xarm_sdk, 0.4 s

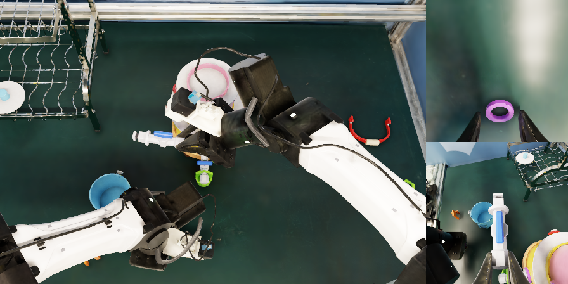R 301 13 227, 9 79 -60, 99 -16 -6, 18. L 158 75 20, 0 0 -100, -98 19 0, 43. Camera -4 4 866, 43 -6 -90, -3 -100 5
right.set_servo_cartesian([300.8, 12.9, 226.8, -174.0, -52.7, 76.3])
right.set_gripper_position(163)
left.set_servo_cartesian([157.7, 74.5, 19.9, 179.8, 0.0, -101.2])
left.set_gripper_position(387)

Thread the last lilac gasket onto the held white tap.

right.set_gripper_position(47)
left.set_servo_cartesian([156.8, 75.4, 16.8, 179.7, 0.1, -101.6])
left.set_gripper_position(396)
